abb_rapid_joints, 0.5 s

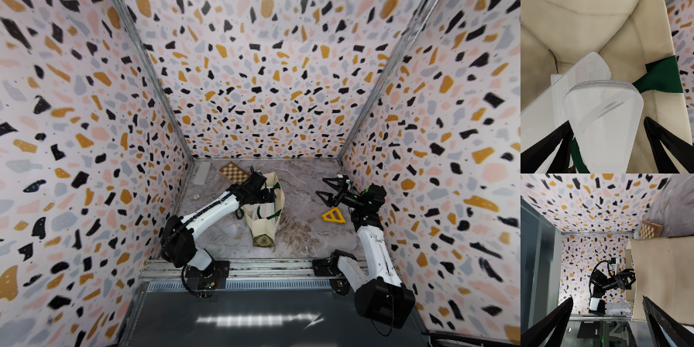R joints -17 51 39 9 -75 89, 257 -214 324, 53 85 -1, -1 0 -100, 93. L joints -42 86 72 -38 6 -41, 286 19 192, 40 -49 -78, -17 -87 47, 88. Camera -131 66 885, 64 -2 -77, -1 -100 1
T_ROB_R: MoveAbsJ [-17.1,50.9,38.6,9.4,-75.3,89.2], vmax, fine, tool0;
T_ROB_R: g_MoveTo 93.4;
T_ROB_L: MoveAbsJ [-42.4,86.4,72.2,-37.6,6.0,-41.1], vmax, fine, tool0;
T_ROB_L: g_MoveTo 87.8;

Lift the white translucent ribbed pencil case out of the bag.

T_ROB_R: MoveAbsJ [-17.1,50.9,38.6,9.4,-75.3,89.3], vmax, fine, tool0;
T_ROB_R: g_MoveTo 93.9;
T_ROB_L: MoveAbsJ [-42.3,86.3,70.6,-35.6,4.7,-41.6], vmax, fine, tool0;
T_ROB_L: g_MoveTo 68.6;
